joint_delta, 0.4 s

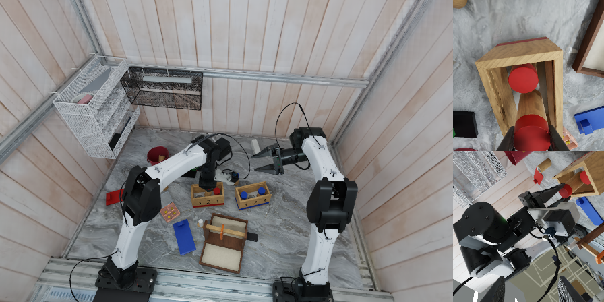R joints 4 120 113 -93 -72 23, 365 -118 260, -13 95 -30, -53 -32 -78, 47. L joints -36 124 113 -80 0 49, 334 58 115, -2 2 -100, -100 -8 2, 29. Camera -106 -41 880, 64 4 -77, 9 -100 2

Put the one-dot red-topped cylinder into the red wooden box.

R500499501487499500501 L508499447553507594489
